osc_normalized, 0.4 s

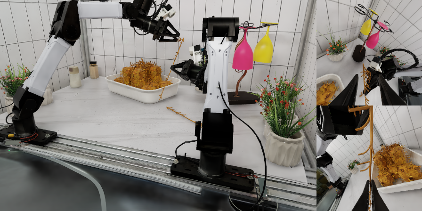R 425 -79 166, 23 97 7, 80 -15 -59, 3. L 478 -69 286, 24 -89 -39, -78 -42 47, 41. Camera -503 -342 385, 87 31 -37, 34 -94 -1

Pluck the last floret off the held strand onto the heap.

[0.000, 0.000, 0.000, 0.000, 0.000, 0.000, 1.00, 0.008, -0.029, -0.019, 0.005, -0.004, -0.002, 0.10]
